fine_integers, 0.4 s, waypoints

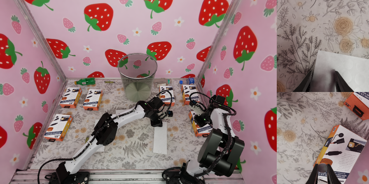R 293 -419 112, 34 8 -94, 49 -86 10, 18. L 326 -208 17, 2 -50 -87, -100 -4 0, 42. Camera -116 -57 885, 63 0 -77, -1 -100 0
29300,-41920,11204,29741,8142,5572,1801,32580,-20781,1748,19653,-18913,5229,4245

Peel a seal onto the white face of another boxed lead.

32097,-47702,9014,30499,5897,4790,1270,33035,-21962,4598,19126,-18728,6223,4242
